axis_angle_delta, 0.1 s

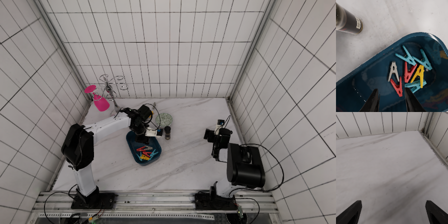R 376 -357 83, 89 -7 -44, -11 -99 -7, 93. L 296 52 104, 0 -25 -97, -100 7 -2, 34. Camera -145 -74 870, 65 1 -76, 1 -100 -1

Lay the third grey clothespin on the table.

right position: 0.0 0.0 0.0
left position: 0.8 -0.6 -5.2; rotation: -0.47 -0.79 -0.39 1.3; gripper: 3.5
